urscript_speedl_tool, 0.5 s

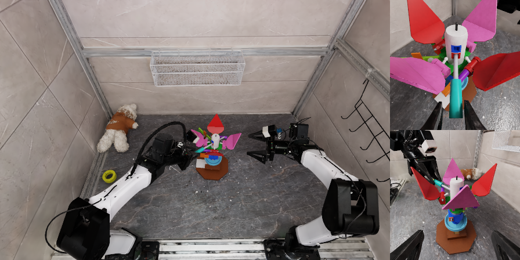R 232 659 472, -96 17 24, 24 -1 97, 86. L -1 688 451, 73 48 49, 56 -2 -83, 26. Camera 897, 0 77 64, 100 0 0

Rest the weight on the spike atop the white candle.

speedl(in_tool([0.000, 0.000, 0.000, 0.00, 0.00, 0.00]), a=5) # right
rq_move(22) # right
speedl(in_tool([0.001, 0.006, -0.017, 0.00, 0.00, 0.00]), a=5) # left
rq_move(181) # left
